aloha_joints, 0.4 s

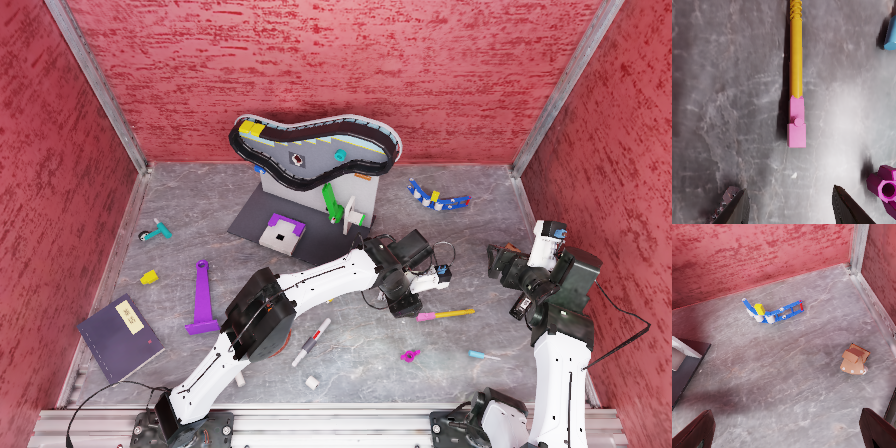R joints -24 52 42 -23 -24 0, 301 -374 230, 87 3 -49, -9 -97 -21, 91. L joints -58 135 117 -50 14 17, 257 -179 77, -2 -44 -90, -98 -18 11, 52. Camera -132 21 962, 57 -3 -82, -1 -100 3
[-1.005, 2.353, 2.046, -0.881, 0.244, 0.302, 0.57, -0.424, 0.901, 0.732, -0.401, -0.414, 0.000, 1.00]

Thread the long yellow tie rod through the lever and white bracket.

[-1.022, 2.374, 2.059, -0.874, 0.257, 0.311, 0.58, -0.424, 0.901, 0.732, -0.401, -0.414, 0.000, 1.00]
